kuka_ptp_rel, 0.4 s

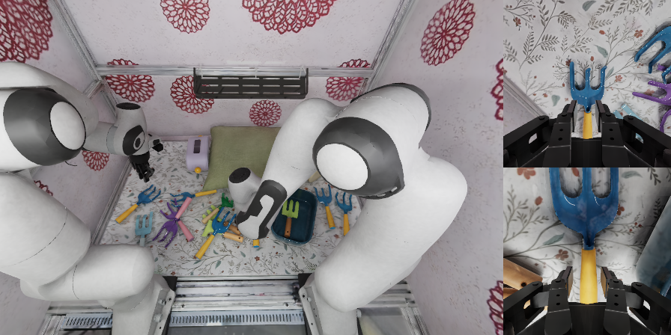R joints 25 10 19 -158 -15 157 15, 230 -65 30, -10 -16 -98, -1 -99 16, 34. L joints 0 3 8 -143 16 139 -14, 426 401 129, -14 17 -97, -58 -81 -5, 23. Camera -129 -35 868, 63 -2 -78, -2 -100 1

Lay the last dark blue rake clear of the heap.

R: PTP_REL {A1 3.39, A2 -3.86, A3 5.00, A4 0.07, A5 5.27, A6 2.37, A7 12.64}
R: GRIP(40.1)
L: GRIP(22.4)
